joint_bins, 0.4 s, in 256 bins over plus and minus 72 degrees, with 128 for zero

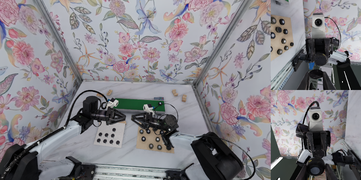R joints 30 90 27 74 -52 103, 241 -10 238, 13 98 13, -6 14 -99, 30. L joints -21 74 41 8 67 -68, 240 52 240, 2 -98 -17, 2 -17 98, 24. Camera -44 -36 809, 65 4 -76, 6 -100 -1

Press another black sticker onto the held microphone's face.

128 128 128 128 128 128 61 128 128 128 128 128 128 54
